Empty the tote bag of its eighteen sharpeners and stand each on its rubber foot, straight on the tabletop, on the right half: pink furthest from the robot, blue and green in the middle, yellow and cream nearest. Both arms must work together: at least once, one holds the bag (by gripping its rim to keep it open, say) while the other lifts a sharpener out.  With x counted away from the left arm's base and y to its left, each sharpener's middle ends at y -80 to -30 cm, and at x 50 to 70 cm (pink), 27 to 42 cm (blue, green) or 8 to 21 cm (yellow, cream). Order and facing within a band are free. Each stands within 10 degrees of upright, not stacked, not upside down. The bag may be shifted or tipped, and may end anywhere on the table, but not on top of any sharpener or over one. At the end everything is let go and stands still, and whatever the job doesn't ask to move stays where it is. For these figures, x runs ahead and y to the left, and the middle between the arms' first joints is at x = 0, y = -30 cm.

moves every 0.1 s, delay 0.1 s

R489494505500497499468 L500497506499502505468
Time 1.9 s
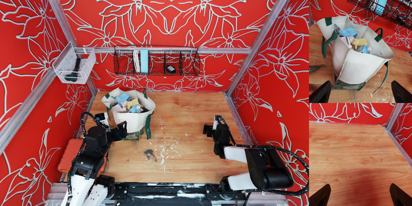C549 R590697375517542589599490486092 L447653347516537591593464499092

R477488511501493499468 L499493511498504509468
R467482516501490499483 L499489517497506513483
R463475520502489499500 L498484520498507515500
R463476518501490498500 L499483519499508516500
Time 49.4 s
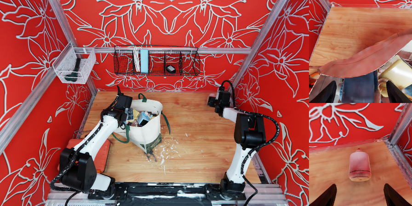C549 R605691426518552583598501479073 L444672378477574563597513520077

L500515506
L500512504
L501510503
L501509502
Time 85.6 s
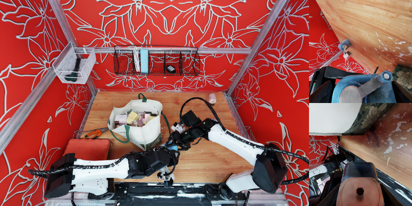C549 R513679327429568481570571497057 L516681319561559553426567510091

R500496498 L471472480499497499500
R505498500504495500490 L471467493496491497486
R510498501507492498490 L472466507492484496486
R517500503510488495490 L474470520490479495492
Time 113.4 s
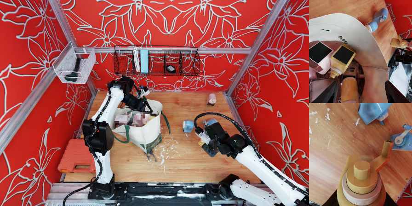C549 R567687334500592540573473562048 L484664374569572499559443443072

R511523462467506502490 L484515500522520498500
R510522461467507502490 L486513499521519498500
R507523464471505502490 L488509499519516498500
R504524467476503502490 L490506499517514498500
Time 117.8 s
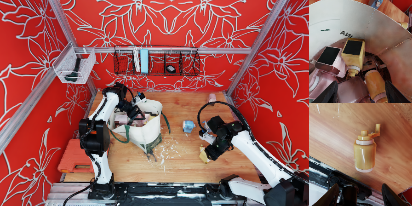C549 R572687322500600499581500558066 L476673374571571500536464414072

hold
hold
hold
hold
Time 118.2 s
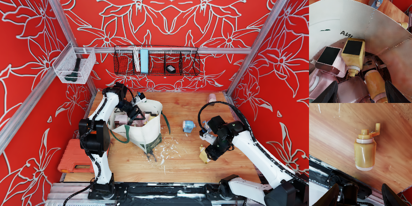C549 R572686322500600499581500558066 L476673374571571500536464414072

hold
L503498502503501503509
L507496503507503506509
L512494506512505510505
L516493507516506512500
L516496508515505510500
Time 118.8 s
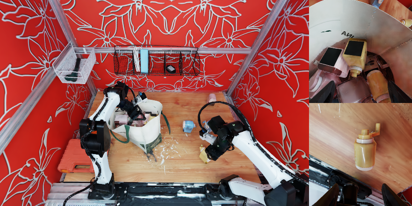C549 R572686322500600499581500559066 L478674375567574502536470412081

L512499510512503507500
L509507512508500504500
L509513512504500503500
L512520512
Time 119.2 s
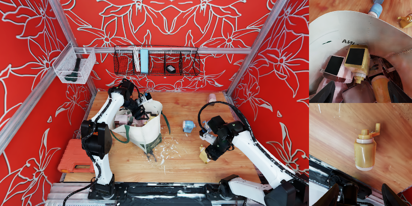C549 R572686322500600499581500559066 L482673377562578508534482408081

L514525510
L512527509
L512528506
L511525505
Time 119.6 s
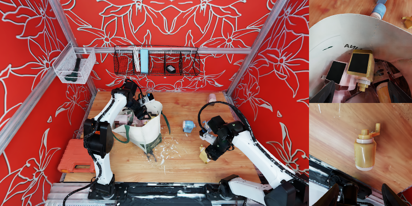C549 R572686322500600499581500559066 L485676379562578509534484407081

L511523504
L510521503
L508519503
L508519502
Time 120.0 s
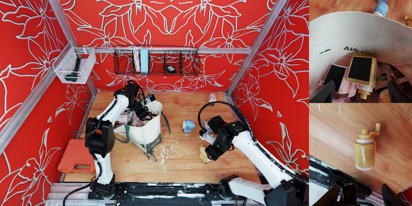C549 R572686322500600499581500559066 L487679380562578510534485407081

L508520502
L509521501
L508521501
L506518500
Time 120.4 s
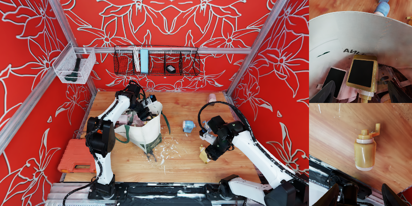C549 R572686322500600499581500559066 L488681381562578510534485407081

L505516500
L504515500
L504515499
L504515499
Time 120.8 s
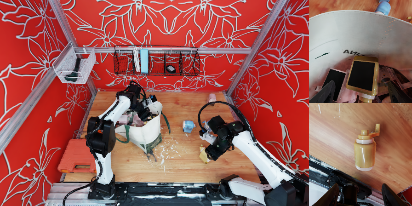C549 R572686322500600499581500559066 L489682381562578510534485407081

L504515499
L503512499
L501507500
hold
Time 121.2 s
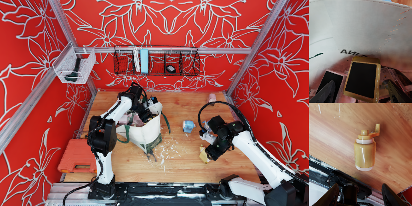C549 R572686322500600499581500559066 L490685381561579508534483407081

hold
hold
hold
L500500499500500500460
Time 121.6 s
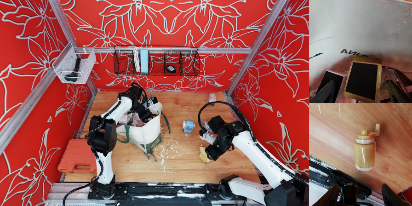C549 R572686322500600499581500559066 L490686381561579508534484407081

L500500499500500500460
L499500498499499500460
L498502499500499501460
L498502499500499501460
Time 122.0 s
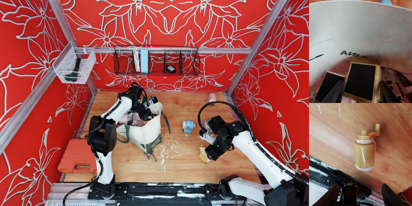C549 R572686322500600499581500559066 L490685381562578509534484407055

L498502499500499501460
L498502499
L498502499
L498502499
L498502499
L498502499
L498502499
L498502499
L498502499
L495498499
L493494499
L489488499
L486481498500500500490
L485478498
